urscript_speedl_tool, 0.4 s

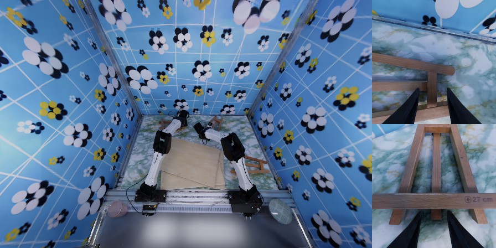R 170 878 589, 35 78 52, 84 -1 -54, 47. L -64 860 710, -4 82 57, 99 -6 15, 49. Camera 905, -2 77 64, 100 3 0

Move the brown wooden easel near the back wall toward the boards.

speedl(in_tool([0.000, 0.000, 0.001, 0.00, 0.00, 0.00]), a=5) # right
rq_move(124) # right
speedl(in_tool([-0.003, 0.003, 0.000, 0.00, 0.00, 0.00]), a=5) # left
rq_move(123) # left
